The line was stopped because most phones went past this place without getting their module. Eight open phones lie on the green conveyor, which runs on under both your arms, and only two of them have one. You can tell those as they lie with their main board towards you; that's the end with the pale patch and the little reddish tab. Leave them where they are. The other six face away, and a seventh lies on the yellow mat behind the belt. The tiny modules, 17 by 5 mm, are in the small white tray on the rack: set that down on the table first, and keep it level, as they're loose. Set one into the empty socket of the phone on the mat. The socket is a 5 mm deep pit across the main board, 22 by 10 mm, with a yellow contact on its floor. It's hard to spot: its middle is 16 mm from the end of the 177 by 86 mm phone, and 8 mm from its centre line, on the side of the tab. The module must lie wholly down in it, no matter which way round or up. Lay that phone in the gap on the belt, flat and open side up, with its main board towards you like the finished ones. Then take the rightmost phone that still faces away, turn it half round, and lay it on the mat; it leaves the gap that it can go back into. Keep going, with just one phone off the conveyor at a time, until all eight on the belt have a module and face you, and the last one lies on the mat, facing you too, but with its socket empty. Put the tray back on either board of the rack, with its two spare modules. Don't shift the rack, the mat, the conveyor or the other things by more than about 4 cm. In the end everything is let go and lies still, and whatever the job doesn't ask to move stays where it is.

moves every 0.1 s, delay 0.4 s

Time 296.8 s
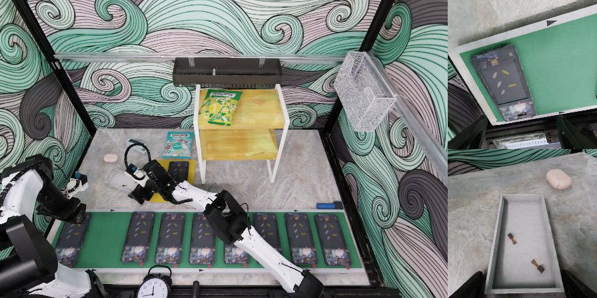C550 R406726387421553531537501593090 L376696337503600498597496474075

R501501500499500500460
R501502500499500500460
R501501500499500500460
R501496499
R500491499
R501481498
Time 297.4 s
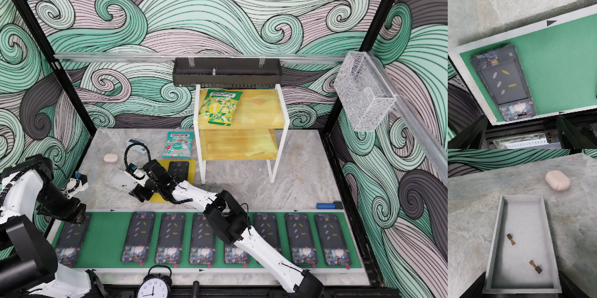C550 R406726387421552531537501593074 L376696337503600498597496474075

R503471498
R507459495
R512446491
R522435483501500501490
R528427479503502503490
R538426472504503505490
R542427470506505508490
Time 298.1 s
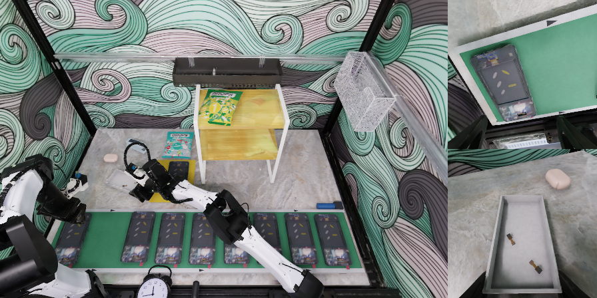C550 R407725386422555530538502593074 L376696337503600498597496474075

R549432467507507508490
R551436466507508508490
R553434468507510508490
R553432469507512508490
R554428473507515507490
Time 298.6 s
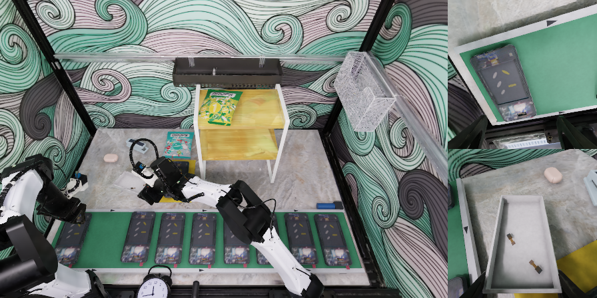C550 R421711375426560530540504592074 L376696337503600498597496474075

R555428477506518506490
R559430481505521504490
R565437482502524501490
R571446483500526499490
R575453484498528497490
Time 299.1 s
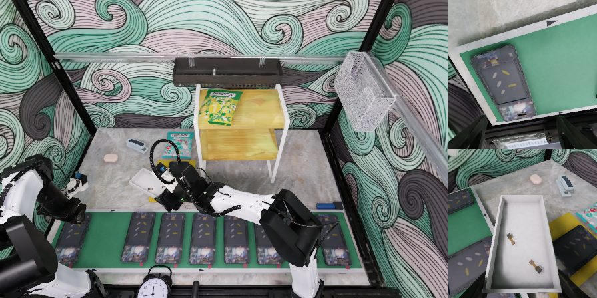C550 R444692362428557540550503586074 L376696337503600498597496474075

R579461487497529496490
R582463489497531495490
R584459493498532496490
R587454496500534497490
R591455498500535498490
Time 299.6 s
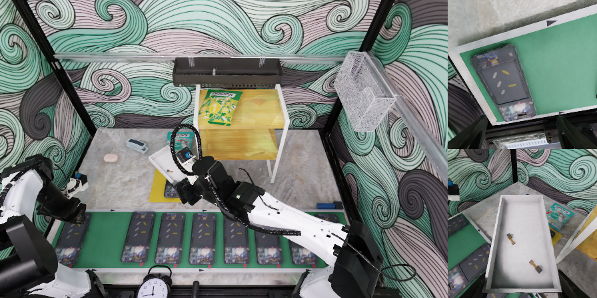C550 R468661355440549563573502568074 L376696337503600498597497474075

R594458499500536497490
R591464504499534496490
R585469507499532496490
R570479519499526496490
R556487530498521495490
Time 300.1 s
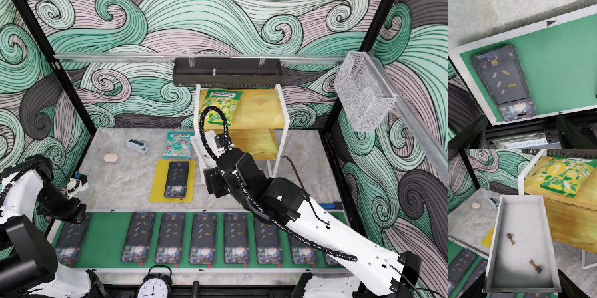C550 R495642353466550580593502538074 L376696337503600498597497474075

R534500547498513495490
R517507558498506495490
R504511558499500497490
R497505557502497499490
R495500547505496501490
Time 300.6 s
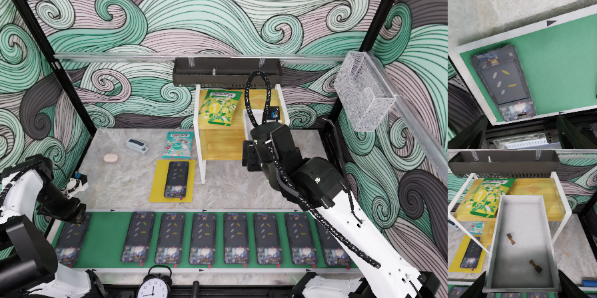C550 R522629363497550586600503502074 L376696337503600498597497474075

R496498540507496502490
R497497530507496502490
R497497525507497501490
R498496516506497500490
R498496510504498500490
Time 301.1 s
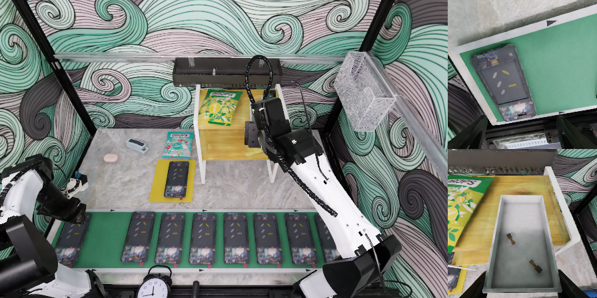C550 R525638384504557582600498497074 L376696337503600498597497474075

R500495505504499500490
R501496503503499500490
R501496503503499499490
R501496503
R502497502
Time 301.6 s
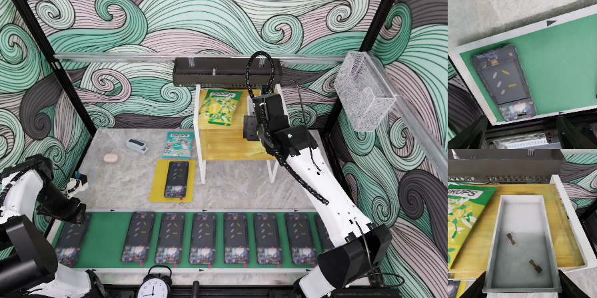C550 R524639391501554584600500499074 L376696337503600498597497474075

R502499501
hold
hold
R500499498
R500498498
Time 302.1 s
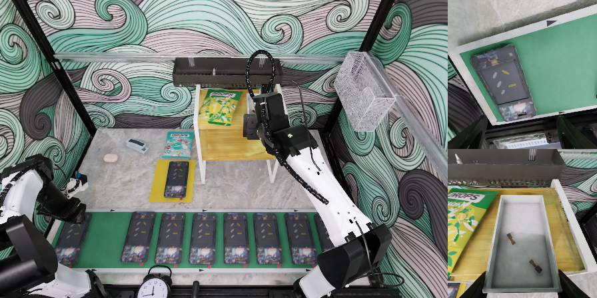C550 R524638392500552585600500500074 L376696337503600498597497474075

R500498498
R500497498
R501498498
R500498498
R500498498
R500498499
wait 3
R500502502
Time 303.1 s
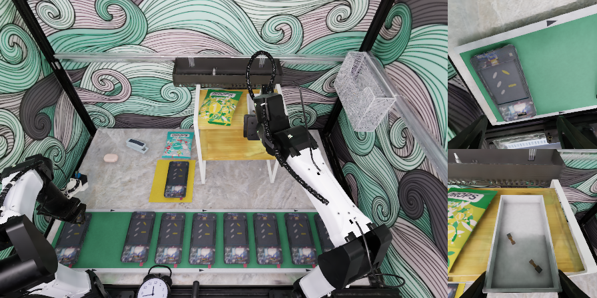C550 R524638392501552585600499500074 L376696337503600498597497474075

R501503505
R500505509
R500507513
R500509516
R498512518
R497514517
R496514515
R497512513
R498513512
R498515511
